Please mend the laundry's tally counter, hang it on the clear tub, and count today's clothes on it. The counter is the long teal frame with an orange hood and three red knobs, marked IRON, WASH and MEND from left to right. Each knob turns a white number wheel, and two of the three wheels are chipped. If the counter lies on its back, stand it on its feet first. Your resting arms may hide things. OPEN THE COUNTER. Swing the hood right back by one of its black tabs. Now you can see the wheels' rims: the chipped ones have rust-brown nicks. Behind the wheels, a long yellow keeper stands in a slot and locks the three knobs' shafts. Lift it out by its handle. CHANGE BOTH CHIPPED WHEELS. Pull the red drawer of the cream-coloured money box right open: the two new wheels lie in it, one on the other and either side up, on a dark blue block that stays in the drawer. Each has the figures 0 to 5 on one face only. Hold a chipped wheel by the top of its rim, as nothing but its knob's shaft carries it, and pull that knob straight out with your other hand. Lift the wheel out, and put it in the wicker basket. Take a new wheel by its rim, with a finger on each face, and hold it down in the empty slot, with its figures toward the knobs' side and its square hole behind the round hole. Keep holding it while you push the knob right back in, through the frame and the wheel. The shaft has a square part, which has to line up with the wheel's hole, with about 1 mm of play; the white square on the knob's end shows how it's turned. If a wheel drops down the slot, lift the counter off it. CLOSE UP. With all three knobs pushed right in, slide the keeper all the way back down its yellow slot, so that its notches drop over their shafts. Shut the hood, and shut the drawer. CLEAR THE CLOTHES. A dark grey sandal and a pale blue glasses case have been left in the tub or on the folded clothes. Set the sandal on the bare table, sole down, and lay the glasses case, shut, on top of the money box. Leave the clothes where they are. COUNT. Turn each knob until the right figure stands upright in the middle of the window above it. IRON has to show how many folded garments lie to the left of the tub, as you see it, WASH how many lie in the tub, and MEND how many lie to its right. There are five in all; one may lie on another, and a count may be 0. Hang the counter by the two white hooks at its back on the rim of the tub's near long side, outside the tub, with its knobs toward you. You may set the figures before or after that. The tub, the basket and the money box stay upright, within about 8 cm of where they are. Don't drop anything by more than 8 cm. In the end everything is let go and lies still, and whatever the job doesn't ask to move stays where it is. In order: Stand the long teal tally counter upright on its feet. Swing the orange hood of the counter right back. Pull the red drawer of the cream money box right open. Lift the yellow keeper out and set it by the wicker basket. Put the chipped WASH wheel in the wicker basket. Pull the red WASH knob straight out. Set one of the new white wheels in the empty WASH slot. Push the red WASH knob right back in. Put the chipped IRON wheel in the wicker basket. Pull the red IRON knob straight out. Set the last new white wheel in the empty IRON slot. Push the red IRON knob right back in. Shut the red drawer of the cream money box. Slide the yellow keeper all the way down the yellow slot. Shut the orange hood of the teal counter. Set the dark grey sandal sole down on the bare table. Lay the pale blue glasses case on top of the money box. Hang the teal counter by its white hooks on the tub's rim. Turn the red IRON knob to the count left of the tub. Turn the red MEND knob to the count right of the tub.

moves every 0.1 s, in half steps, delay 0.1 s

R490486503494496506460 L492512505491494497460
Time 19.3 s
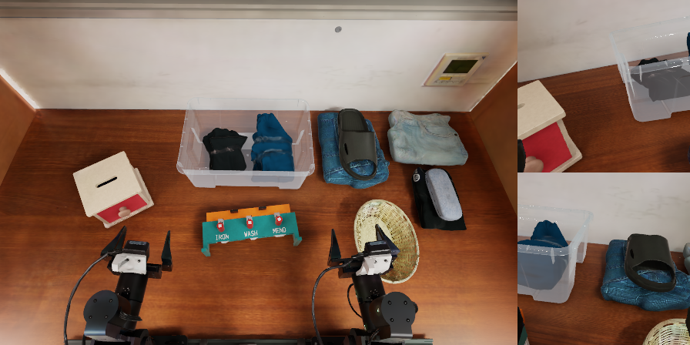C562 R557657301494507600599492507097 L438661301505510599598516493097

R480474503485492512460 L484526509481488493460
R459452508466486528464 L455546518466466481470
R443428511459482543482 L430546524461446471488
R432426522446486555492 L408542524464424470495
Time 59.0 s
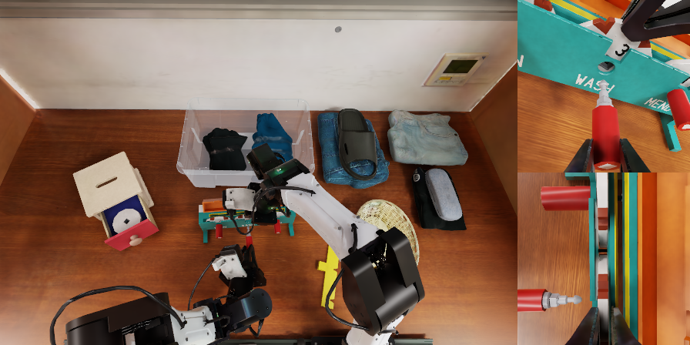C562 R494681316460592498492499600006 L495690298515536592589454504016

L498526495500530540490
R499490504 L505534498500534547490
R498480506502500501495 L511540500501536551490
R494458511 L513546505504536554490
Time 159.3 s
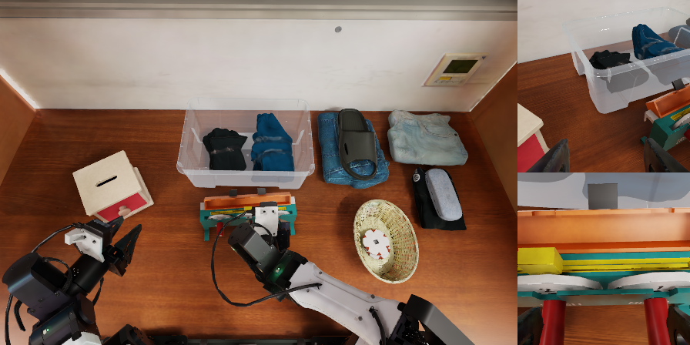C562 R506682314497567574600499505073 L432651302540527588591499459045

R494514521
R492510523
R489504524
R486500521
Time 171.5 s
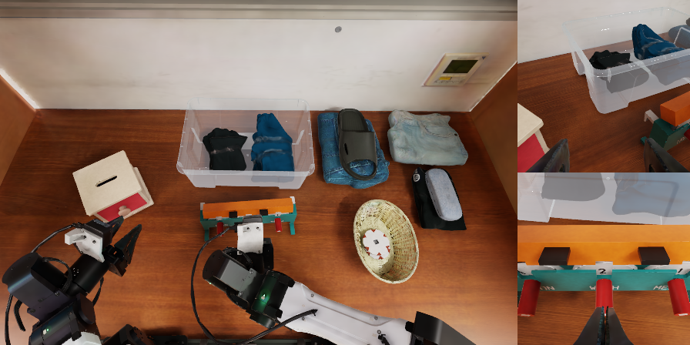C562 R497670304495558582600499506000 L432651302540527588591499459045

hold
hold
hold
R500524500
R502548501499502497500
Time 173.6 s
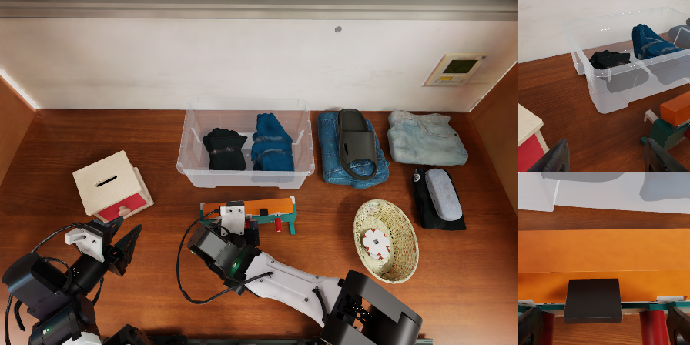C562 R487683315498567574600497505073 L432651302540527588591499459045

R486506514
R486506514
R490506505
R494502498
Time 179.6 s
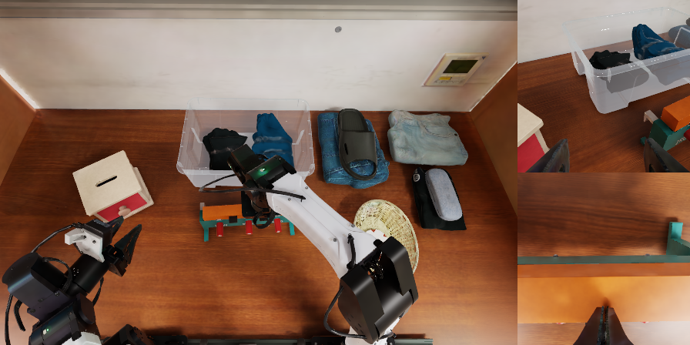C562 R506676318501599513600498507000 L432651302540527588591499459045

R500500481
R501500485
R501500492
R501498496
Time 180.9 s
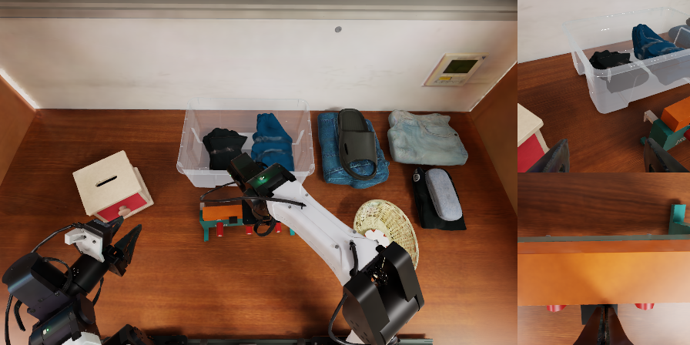C562 R506677314502599512600498507000 L432651302540527588591499459045

R490454516507498505500
R504418536508510507500
R515390559511522510500
R546402595512550515540
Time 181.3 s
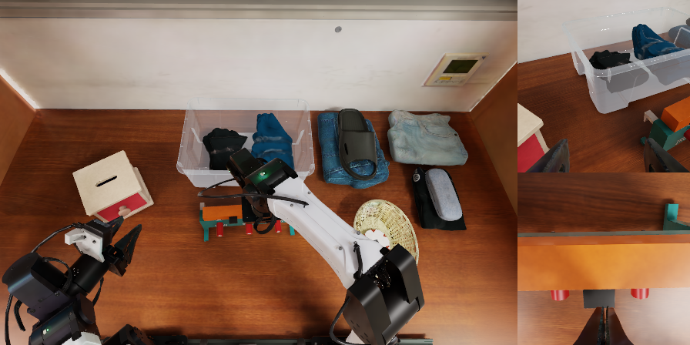C562 R506667316501599513600499504000 L432651302540527588591499459045

R579430622510576519540
R602464630506592519540
R611484623501596520540
R617488612503596522540
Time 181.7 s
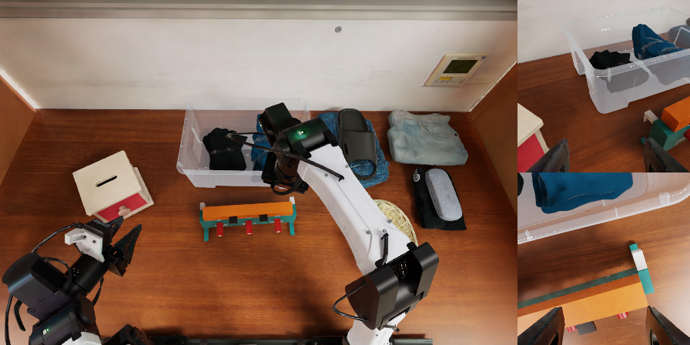C562 R522656334499598520592509462068 L432651302540527588591499459045

R623490606506596524528
R634496595506594524513
R640504584505592523500
R646512574506592524500
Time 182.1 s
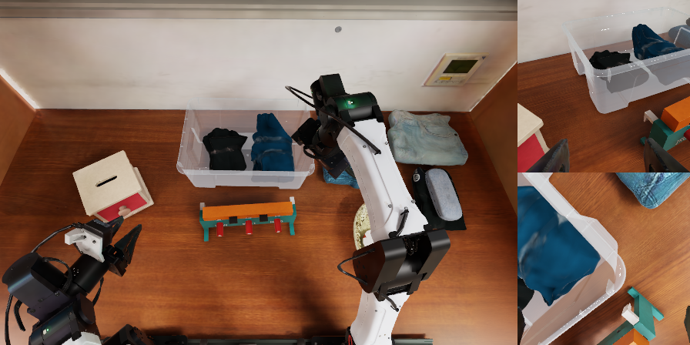C562 R545653349499597526561521423095 L432651302540527588591499459045

R650518567506590524500
R647520559509586522500
R644520554513582522500
R612518543510566519500
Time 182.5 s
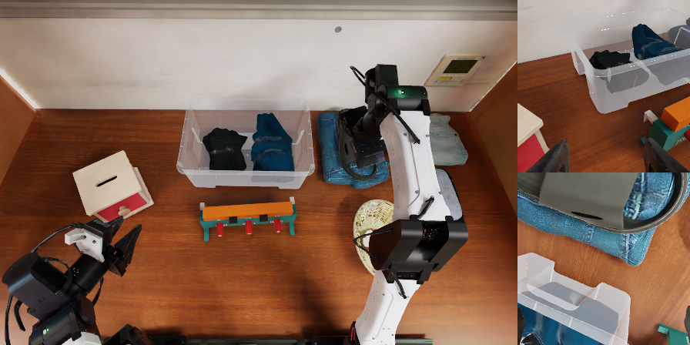C562 R569655357502595530517529406095 L432651302540527588591499459045

R583516534509552516500
R547514528507532511500
R523514523504518506500
R514512520503508503500
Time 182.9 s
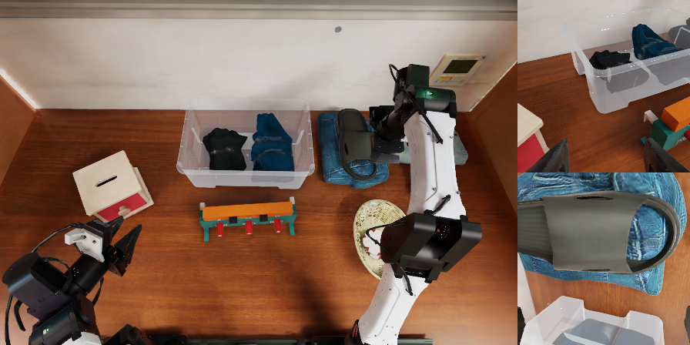C562 R579655359503594533496533406095 L432651302540527588591499459045

R512512519
R513512517
R513514517
R512512513
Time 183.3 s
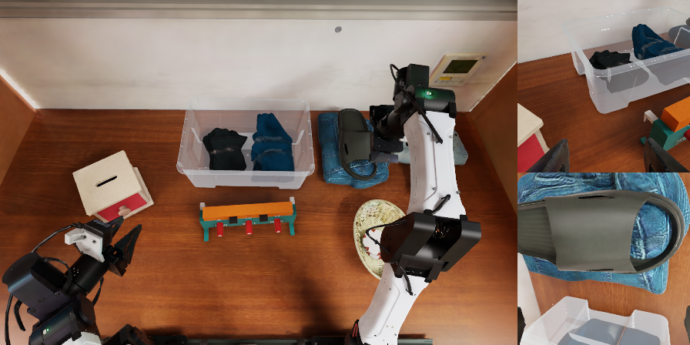C562 R579656360503594533494533406095 L432651302540527588591499459045

R510506508
R507500505
R503496503
hold
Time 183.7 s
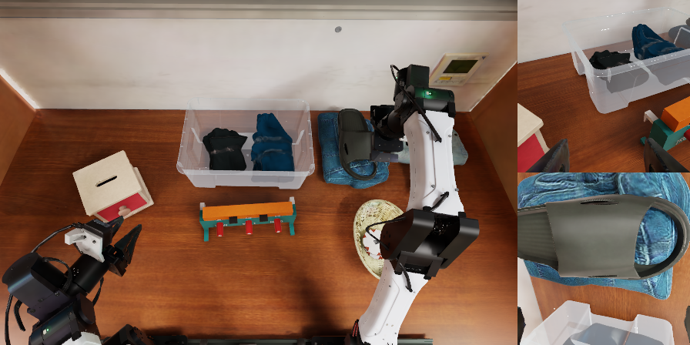C562 R580657361503594534494534406095 L432651302540527588591499459045

hold
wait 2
R503522510497500501500
R506544519496498501500
R507568528493496502500
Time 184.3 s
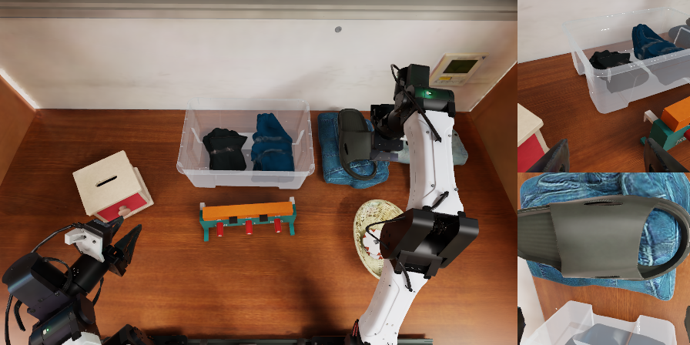C562 R580659363503594534493534406095 L432651302540527588591499459045

R506574530493494502500
R505560527496494501500
R503544520498494499500
R502532518501494498500
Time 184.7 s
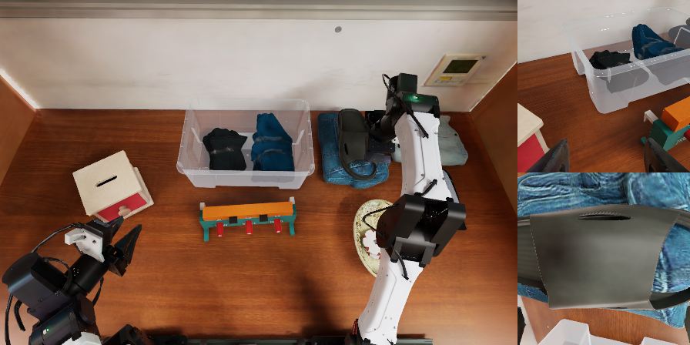C562 R582671368502595531494531405095 L432651302540527588591499459045

R498522510
R499528504496494501500
R497534501494496500500
R497536501496496501500
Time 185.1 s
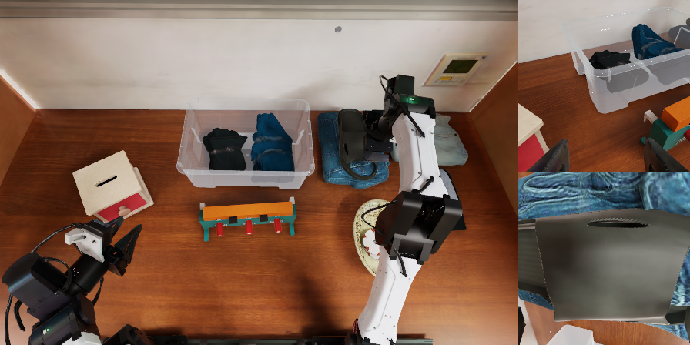C562 R582674370502595531495532405095 L432651302540527588591499459045

R497526501
R497524497
R496530492494496500500
R496534494494496500500
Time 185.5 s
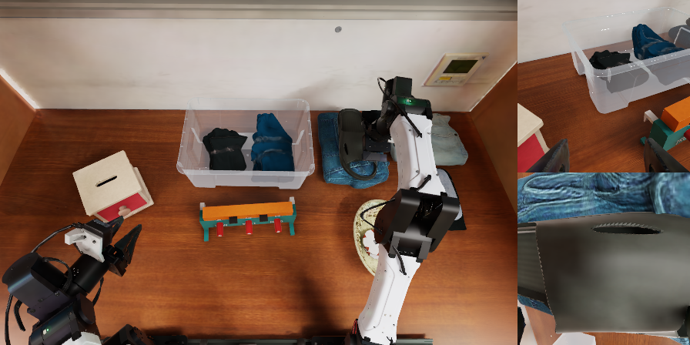C562 R582675372502594534495534406095 L432651302540527588591499459045

R496540494494496500500
R496542492492496499500
R495542490491496501500
R495542485489496500500
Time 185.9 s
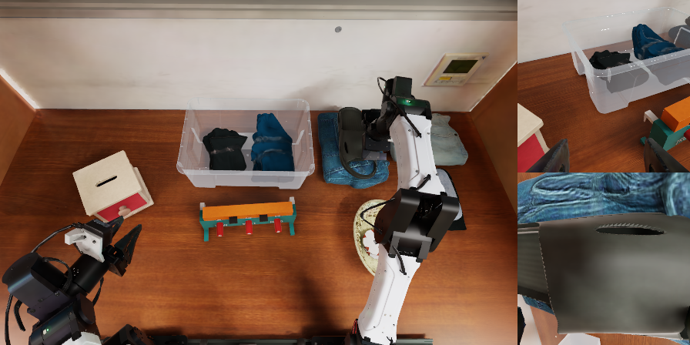C562 R583675373502593536495536407095 L432651302540527588591499459045

R495542485489496500500
R495540485489496500500
R495540485489496500500
R495538485489498500500
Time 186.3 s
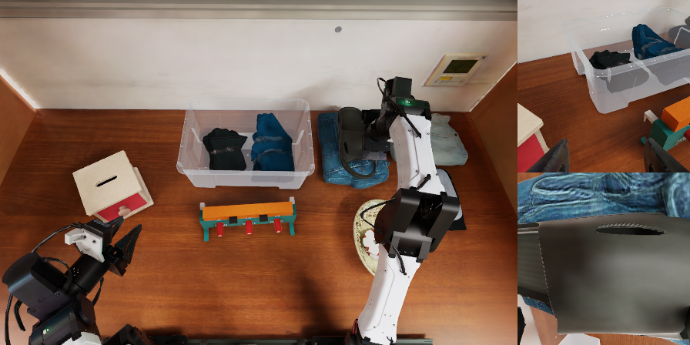C562 R582675373502593536496536407095 L432651302540527588591499459045

R495538485489498500500
R495536485489498500500
R495536485489498500500
R495536485489498500500
R495536485489498500500
R495536485489498500500
R495536485489498500500
R495536485489498500500
R494536487489498500500
R495536485489498500500
R495524490491498501500
R494514494493498502500
R495506492491498501500
R495498490489498500500
R495500483491498501500
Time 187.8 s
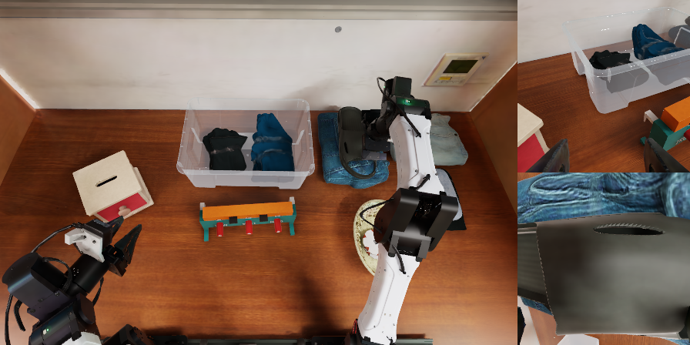C562 R582676372502595533495533406095 L432651302540527588591499459045

R496500482
R496496482
R495486483
R497466490
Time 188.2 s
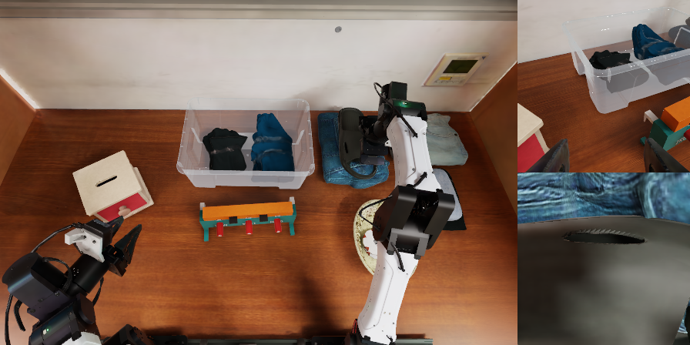C562 R582680371501596529495529404095 L432651302540527588591499459045

R497462490505498498500
R498470493505498498500
R498474495
R498482499
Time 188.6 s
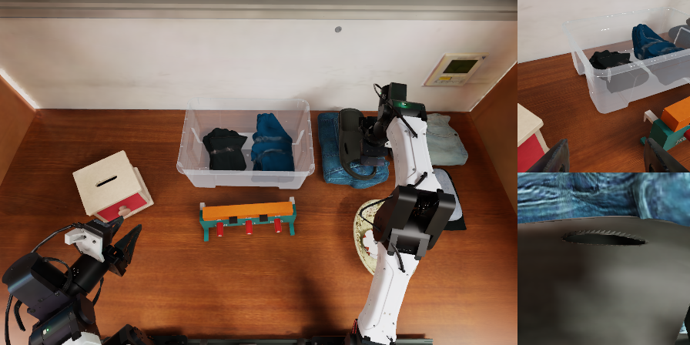C562 R582680370501596529496529404095 L432651302540527588591499459045

R499488504
R499488504
R497492508
R498492506
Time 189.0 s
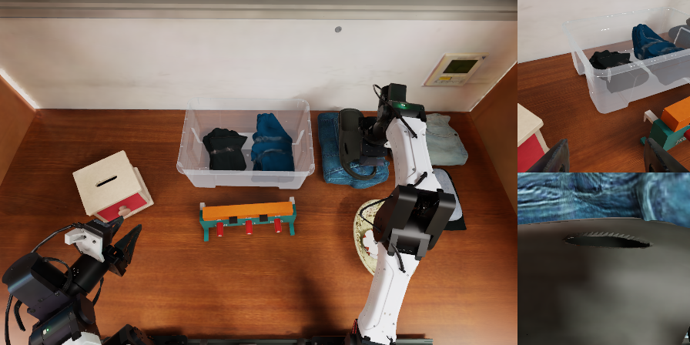C562 R582681371501595530496530405095 L432651302540527588591499459045

R499492504
R497492501
R497492503
R497492501
R497492501
R497492501
R497492501
R499492502
R499494502
R499494502
R499494502
R500494500
R500494500
R501494504504500499472
R500492506504500499472
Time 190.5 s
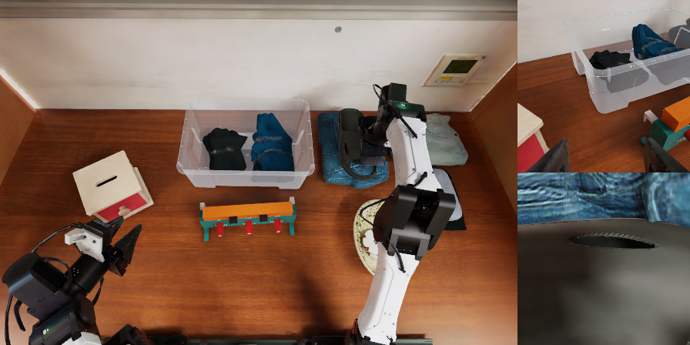C562 R582681372501595531496531405086 L432651302540527588591499459045

R499474502503500499483
R501454498502500501484
R500422494507500498484
R500400494516500497490
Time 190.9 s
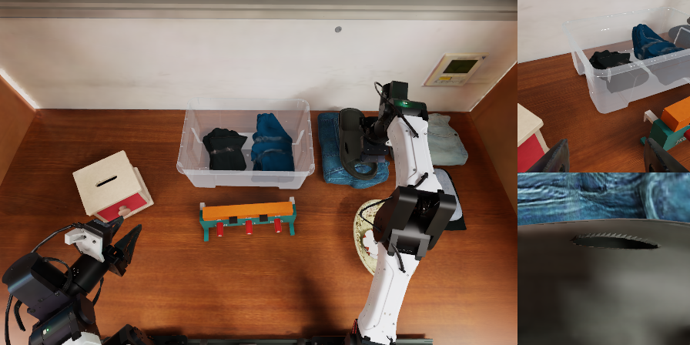C562 R582676371501595531496531405084 L432651302540527588591499459045

R518390473518506498490
R541370457523512495490
R586406431514524497490
R629454415504536499490
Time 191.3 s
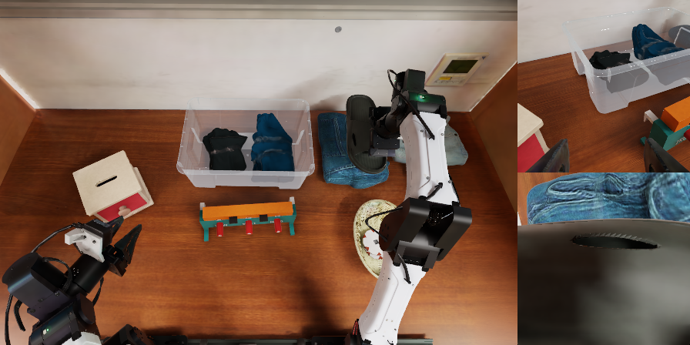C562 R586659366505591541493541409084 L432651302540527588591499459045

R646502402497544503490
R643522392492548504490
R626520382492548504490
R617506376497548503490
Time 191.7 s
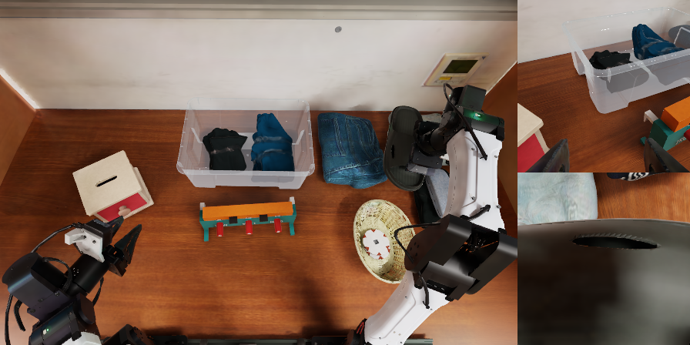C562 R611662348512593535470537412084 L432651302540527588591499459045

R610502367497550501490
R603506361497552501490
R588516351496552501490
R579522346495552502490
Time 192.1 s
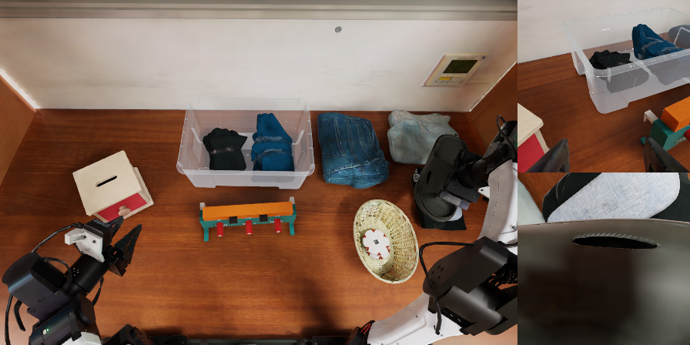C562 R629663326519593530447536423084 L432651302540527588591499459045

R565524338495552502490
R555526335495554502490
R536530330492554504490
R521536329492556504490
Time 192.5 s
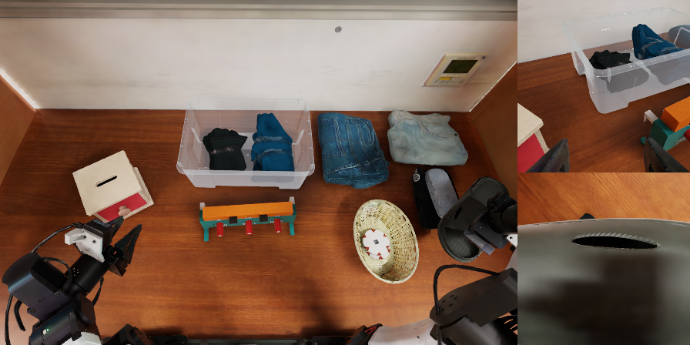C562 R638667298524595521427532440084 L432651302540527588591499459045

R505554340492552505490
R493570353494550506490
R490594403494534506490
R492610446494522504490
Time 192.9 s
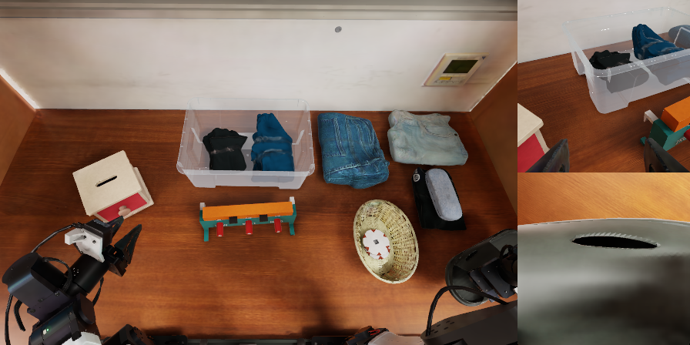C562 R639677274527595513413530460084 L432651302540527588591499459045

R497592480497510503490
R496574488496506505490
R499560491496506505490
R499552491496506505490
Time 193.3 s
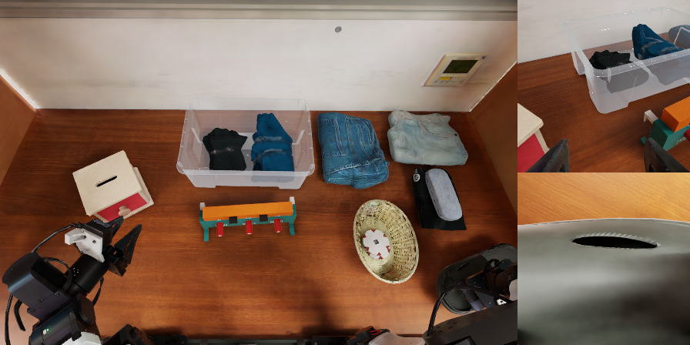C562 R640687274531594514414534462084 L432651302540527588591499459045

R495542490495506507490
R491534488495506507490
R491528488495506507490
R493526489495506507490
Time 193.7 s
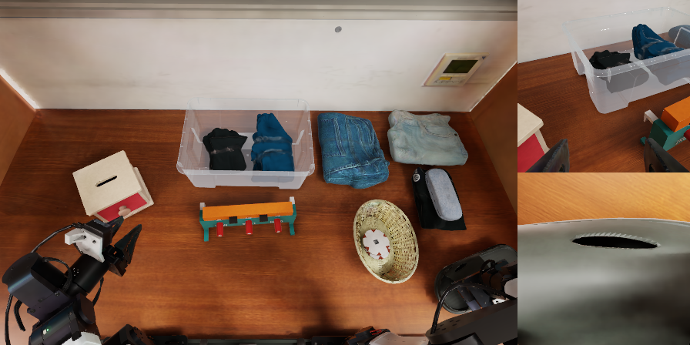C562 R640690274531594514414534462084 L432651302540527588591499459045

R493524489495506507490
R493524489495506507490
R495520490496504505490
R497514490497504503490
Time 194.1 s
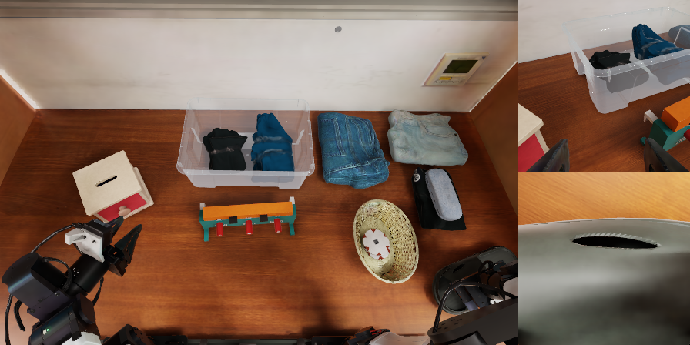C562 R640692273528595513412531463084 L432651302540527588591499459045

R500506494
hold
hold
hold
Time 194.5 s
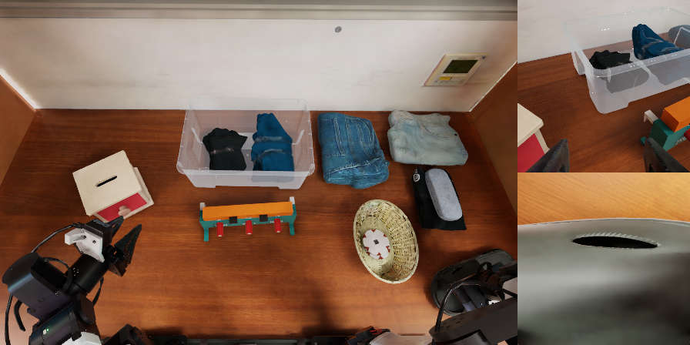C562 R640693272528595511412531464084 L432651302540527588591499459045

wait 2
R500502500
R499506502
R499506502498498499514
R500504500498498499513
R499502502500498500510
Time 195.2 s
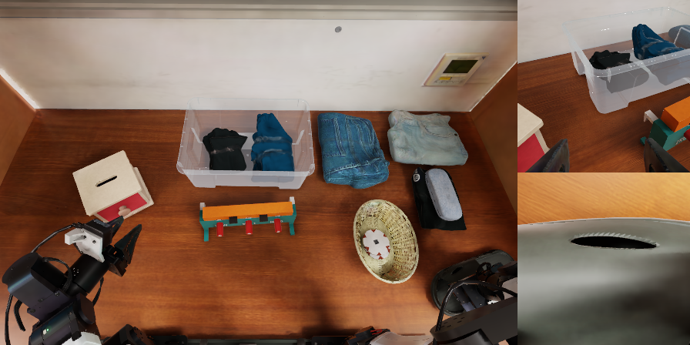C562 R640693272529595511412531464095 L432651302540527588591499459045

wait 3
R499500502
R501500503500498500500
R499480502501500498500
R496460501
R494438500502500494500
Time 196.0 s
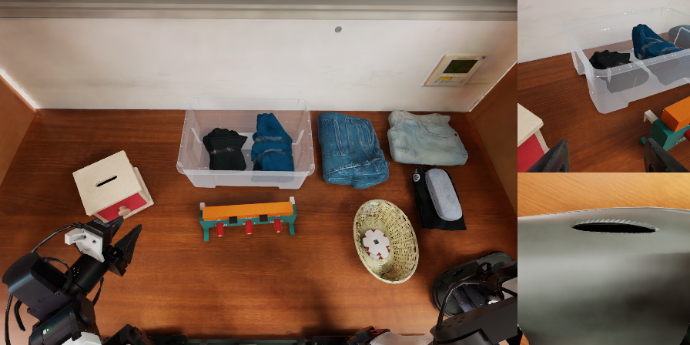C562 R638693272527596510411529464095 L432651302540527588591499459045

R501410503504500489500
R505378504505500487500
R507360505507502488500
R510374519505482487500
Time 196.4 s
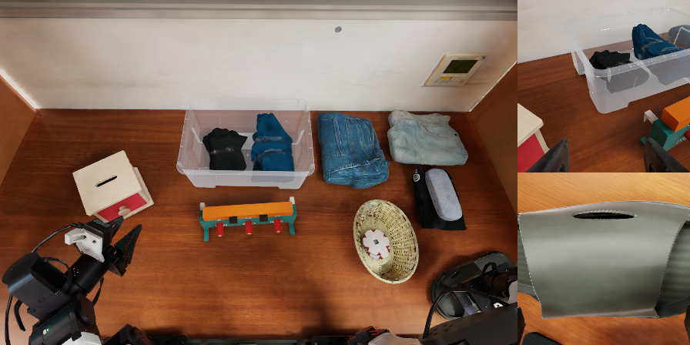C562 R636681270526596510411527464095 L432651302540527588591499459045

R508400531505460487500
R507436545502430488493
R506456560503406486493
R506466572504390482495
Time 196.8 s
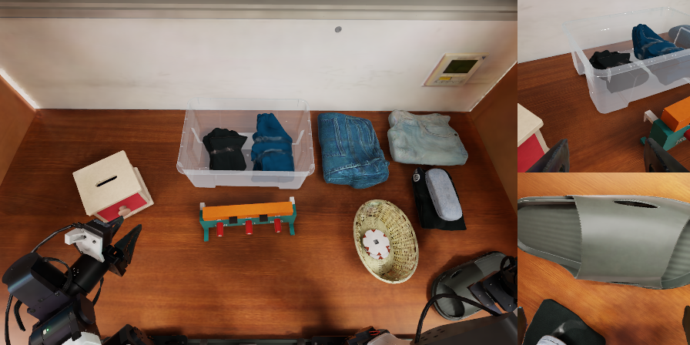C562 R638671273528595515423532444089 L432651302540527588591499459045

R506474579505382481500
R504476584507378475500
R507472587512376468500
R504470589514376462500
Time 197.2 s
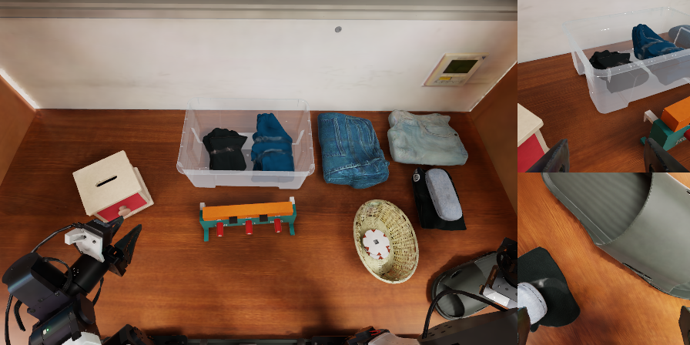C562 R639670282523593530466536413088 L432651302540527588591499459045

R502470588514376460500
R499470587516378455500
R499468585518378451500
R495466583522380446500
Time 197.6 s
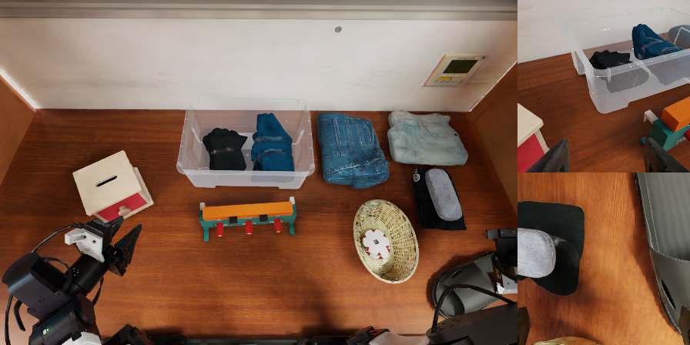C562 R640670291517588545524541412088 L432651302540527588591499459045

R495466583523382442500
R494466583526384439500
R490466581527386437500
R489464579531390432500
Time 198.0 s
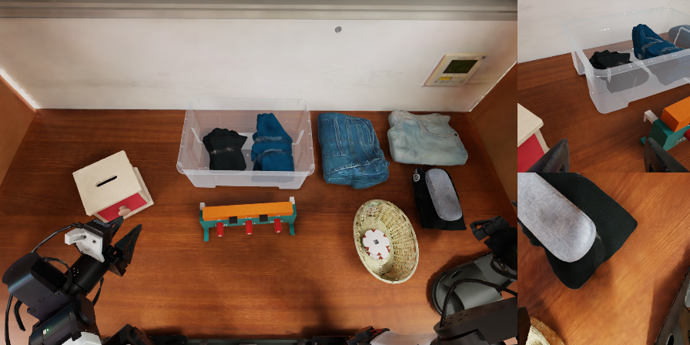C562 R640670300510580559574533442088 L432651302540527588591499459045

R487460578532392429500
R484460569531406437500
R483460560529418444500
R487462547524444462500
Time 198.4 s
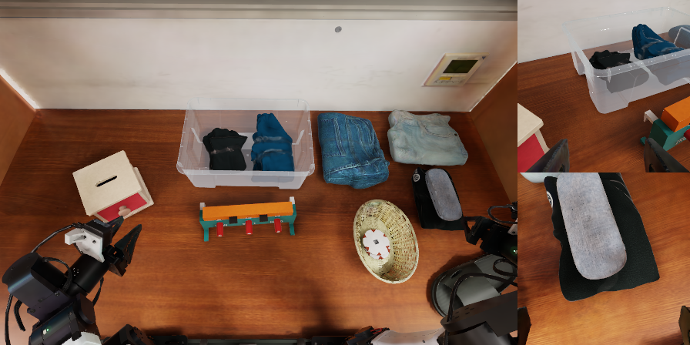C562 R640669308503572569598511484088 L432651302540527588591499459045

R492462535520464475500
R492466529516478486500
R493468525513484492500
R495470526512488496500
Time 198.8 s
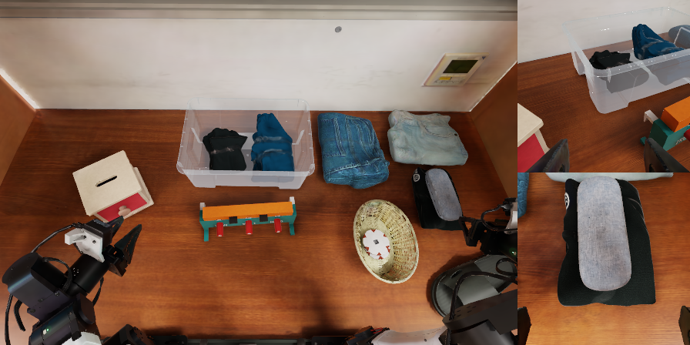C562 R639668309501569572600503496088 L432651302540527588591499459045

R495470526512490496500
R493478519509492499500
R494488511506494500500
R498492506
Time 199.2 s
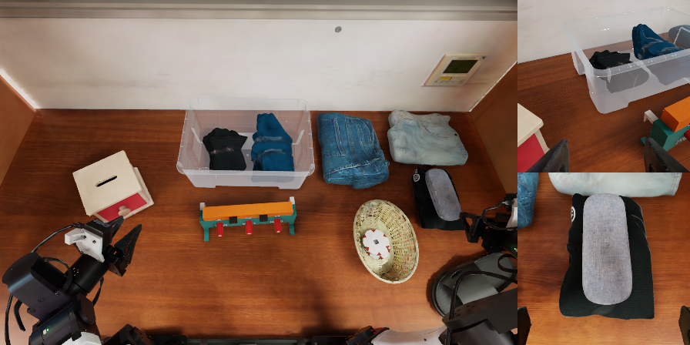C562 R639664312499566575600501500088 L432651302540527588591499459045

hold
hold
hold
hold
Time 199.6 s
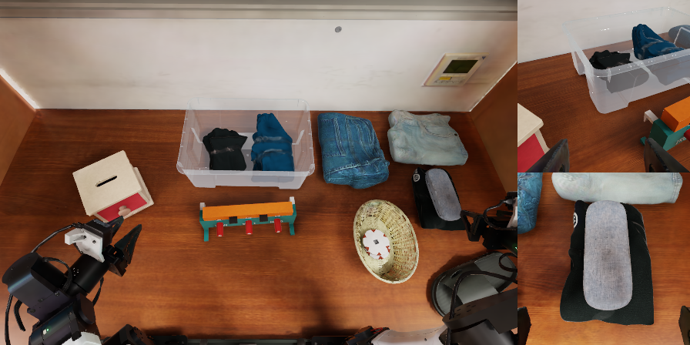C562 R639664312499565576600501501088 L432651302540527588591499459045

R494524504497500503500
R490546509495500507500
R493570521498498506500
R492592523497500508500
R488598521496502511500
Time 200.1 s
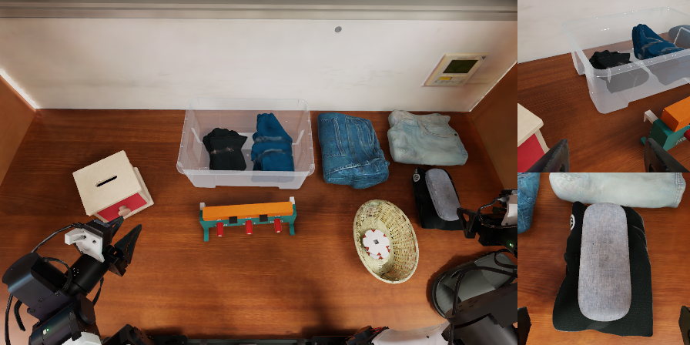C562 R640670317498564577600498504088 L432651302540527588591499459045

R488592521496504511500
R493580521497504508500
R493564512495504507500
R491556507493506508500
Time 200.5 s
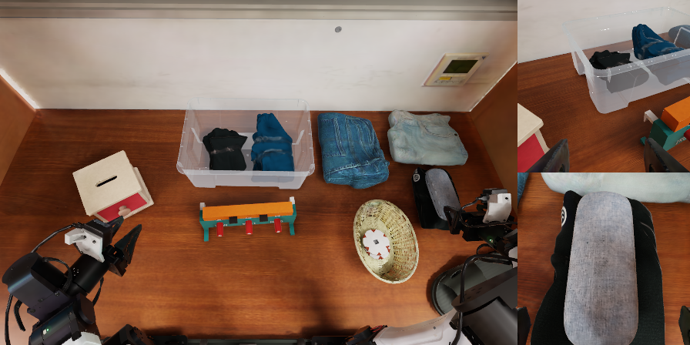C562 R640681323496562578600499506088 L432651302540527588591499459045

R493550508494506506500
R493542502494506506500
R492546499494506506500
R494544500494508506500
